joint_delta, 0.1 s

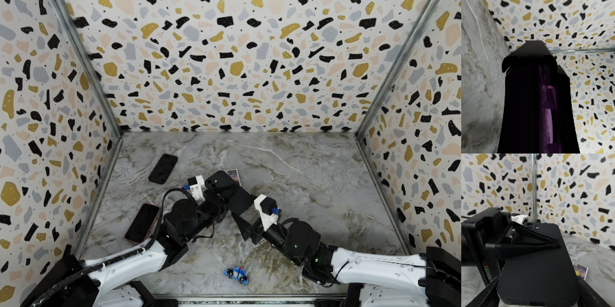R joints 63 70 26 42 18 1, 220 11 241, 71 70 -2, 70 -71 0, 74. L joints -41 68 25 41 4 -89, 274 43 245, 70 -71 -1, -1 -2 100, 9. Camera -138 62 889, 65 -1 -76, 0 -100 1

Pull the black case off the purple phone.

R501503498512502421489 L501502498497503486491
